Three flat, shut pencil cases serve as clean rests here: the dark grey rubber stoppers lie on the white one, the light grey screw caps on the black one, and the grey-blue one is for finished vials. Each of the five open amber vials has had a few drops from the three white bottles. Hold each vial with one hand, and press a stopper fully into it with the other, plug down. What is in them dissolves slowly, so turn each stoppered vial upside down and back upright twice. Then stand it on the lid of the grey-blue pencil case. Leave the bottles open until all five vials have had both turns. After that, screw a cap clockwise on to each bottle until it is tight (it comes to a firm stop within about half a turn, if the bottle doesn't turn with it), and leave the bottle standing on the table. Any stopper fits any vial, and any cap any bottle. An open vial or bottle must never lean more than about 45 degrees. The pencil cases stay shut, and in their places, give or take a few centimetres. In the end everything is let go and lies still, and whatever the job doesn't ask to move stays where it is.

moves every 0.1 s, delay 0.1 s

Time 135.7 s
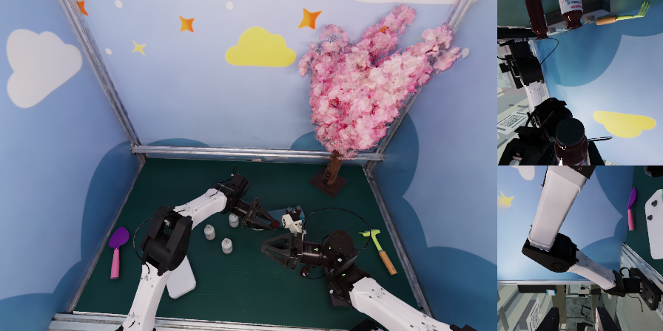C547 R510653319401498513498600499031 L523679349588512455547488588025

R499479484513493507500 L498497497483500501490
R497482484511493506500 L498494497489501499490
R497484485510493506500 L497492497492501498490
R497486486509493505500 L497491497493502497490
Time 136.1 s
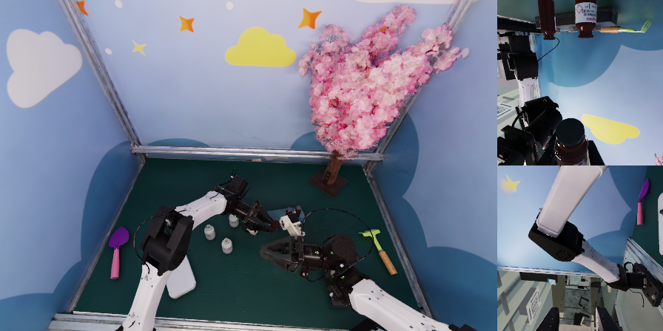C547 R509651316400494507494600505031 L523681349589512455545501589025

R498487486509493505500 L497491497493502497490
R499487489509495505500 L498492497494501497490
R500488492508496505500 L498496499516503488490
R501489494507498504500 L498500499538504479490
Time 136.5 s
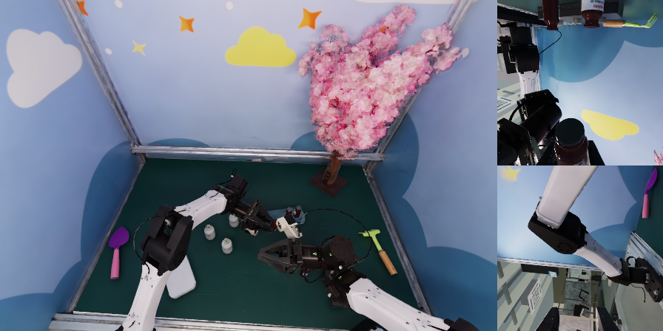C547 R507651313400493501493599507031 L523679348588509454546503589025

R502489495507498504500 L499501500557505472490
R502488495507499504500 L499502500567505467490
R502488495507499504500 L499502501572505465490
R502490496506499503500 L499502501575505464490
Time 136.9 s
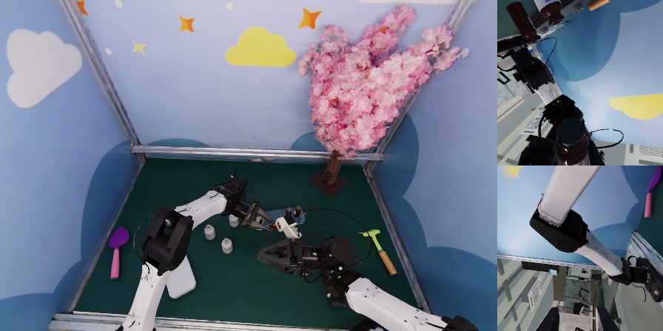C547 R507650313400491500491599509031 L523678348588507453544452576025

R502492496504499502500 L499502501576505464490
R501495497503500501500 L499501501578505463490
R501497499 L499499501579505462490
L499499501580506462490
